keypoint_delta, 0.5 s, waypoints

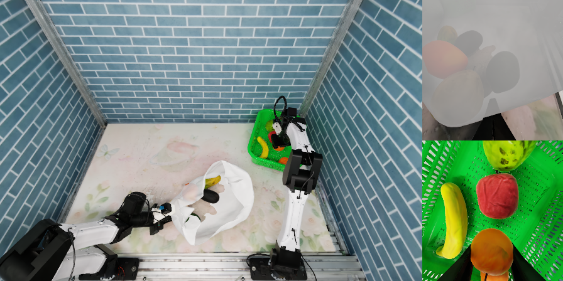R 355 818 655, 6 95 30, 98 -11 16, 50. L -148 845 288, 81 55 21, 23 2 -97, 0. Camera 880, 1 77 64, 100 -1 0

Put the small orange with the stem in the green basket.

R504527505480501500517497506 L498505497496507496496508496
